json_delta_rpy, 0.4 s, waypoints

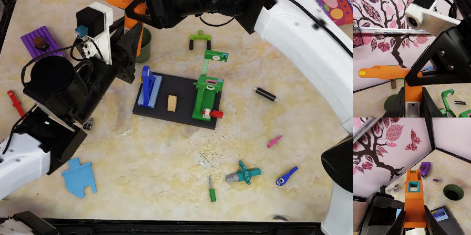R 388 90 314, 20 87 -45, 80 -41 -44, 28. L 366 105 292, 89 -46 7, -46 -89 -1, 27. Camera -2 12 712, 41 1 -91, 1 -100 -1

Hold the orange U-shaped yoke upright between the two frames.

{"right": {"position": {"x": -3.2, "y": -12.9, "z": 5.0}, "rotation": {"roll": 0.0, "pitch": 0.0, "yaw": 0.4}, "grip": 0.47}, "left": {"position": {"x": 0.4, "y": 0.4, "z": -1.6}, "rotation": {"roll": 0.0, "pitch": 0.2, "yaw": 0.4}, "grip": 0.00}}
